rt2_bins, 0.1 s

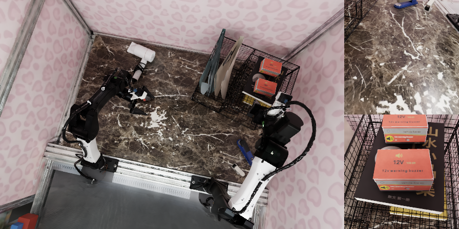R 399 -415 324, 80 -8 -60, -11 -99 -1, 96. L 345 91 126, -21 -93 -31, -97 15 19, 96. Camera 159 -73 1068, 17 4 -98, 20 -98 0

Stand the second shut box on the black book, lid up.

0 128 128 128 128 128 128 1 128 128 128 128 128 128 0
